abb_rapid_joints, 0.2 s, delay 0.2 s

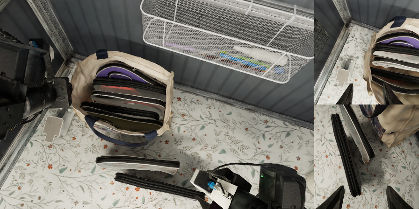R joints 17 103 100 -61 -31 -56, 379 -100 240, 21 61 -77, 97 -21 10, 64. L joints -2 116 136 -76 -14 -19, 483 329 311, 56 22 -80, 36 -93 0, 42. Camera 322 24 779, 39 10 -92, 31 -95 3
T_ROB_R: MoveAbsJ [17.1,102.6,99.6,-60.7,-31.2,-55.9], vmax, fine, tool0;
T_ROB_R: g_MoveTo 64.0;
T_ROB_L: MoveAbsJ [-2.3,116.1,136.4,-75.5,-13.8,-18.8], vmax, fine, tool0;
T_ROB_L: g_MoveTo 42.4;

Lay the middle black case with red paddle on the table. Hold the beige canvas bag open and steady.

T_ROB_R: MoveAbsJ [22.3,111.4,112.1,-75.4,-32.4,-64.6], vmax, fine, tool0;
T_ROB_L: MoveAbsJ [-2.3,116.1,136.8,-75.8,-14.1,-19.0], vmax, fine, tool0;
T_ROB_L: g_MoveTo 41.7;
